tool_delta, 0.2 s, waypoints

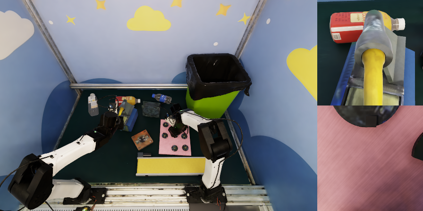R 119 852 468, -9 99 11, 79 0 61, 51. L -229 711 495, 5 50 86, 100 0 -5, 45. Camera 879, 1 77 64, 100 -1 0

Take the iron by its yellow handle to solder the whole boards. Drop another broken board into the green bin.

R492500505500497501501 L500500500500499500499
